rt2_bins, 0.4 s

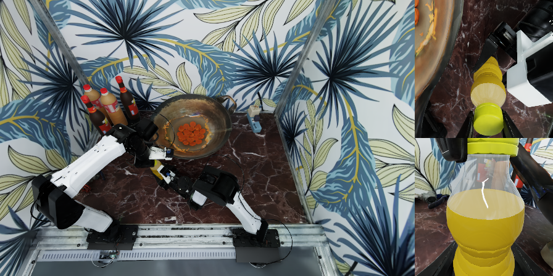R 268 146 90, 59 81 1, 80 -58 14, 58. L 256 157 188, 14 -12 -98, -99 -9 -13, 30. Camera -128 -67 902, 59 -2 -81, 2 -100 4

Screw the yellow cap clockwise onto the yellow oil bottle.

0 127 129 128 128 128 129 207 128 128 127 129 129 127 138
